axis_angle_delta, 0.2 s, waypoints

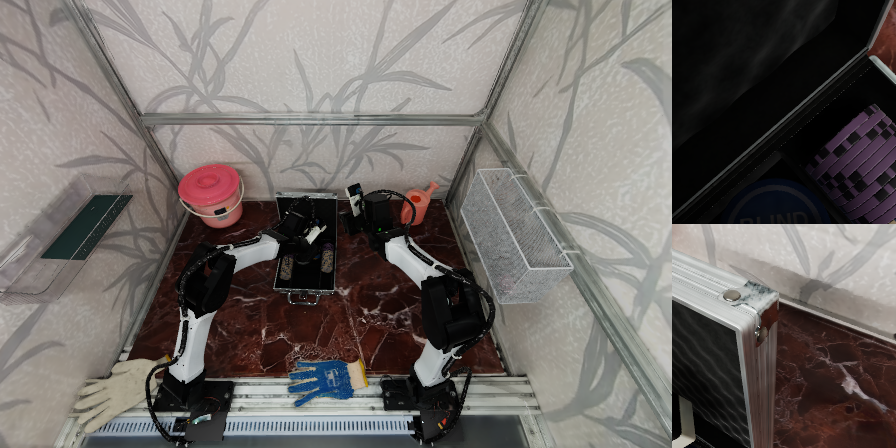R 485 -121 212, 78 43 -45, 48 -88 -1, 57. L 468 4 39, 47 -40 -79, -69 -72 -4, 50. Camera -123 -73 886, 64 -1 -77, -1 -100 0

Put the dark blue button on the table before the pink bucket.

right position: -0.1 0.0 0.0; rotation: -0.62 -0.64 -0.45 0.4; gripper: 5.6
left position: 0.3 -0.1 -0.5; rotation: -0.18 0.18 0.97 0.5; gripper: 5.1
